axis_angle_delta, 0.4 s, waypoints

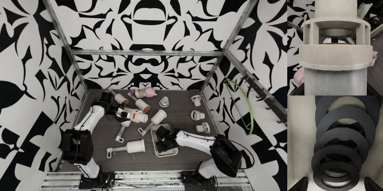R 182 -122 20, 9 3 -100, 27 -96 0, 80. L 347 116 202, 8 -89 -45, -77 24 -60, 71. Camera -91 66 900, 65 -5 -76, -3 -100 4

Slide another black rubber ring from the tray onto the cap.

right position: 0.1 0.1 0.0; rotation: 0.53 -0.42 -0.74 0.3; gripper: 7.8
left rotation: 0.14 0.99 0.04 0.1; gripper: 5.7
